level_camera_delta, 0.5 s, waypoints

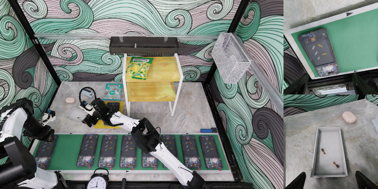R -334 846 544, -78 55 30, 37 2 93, 90. L -480 750 349, 0 100 -1, 96 -1 -26, 75. Camera 887, 0 76 65, 100 -1 0

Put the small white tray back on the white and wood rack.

R496494501501499502499 L501500500501500500501
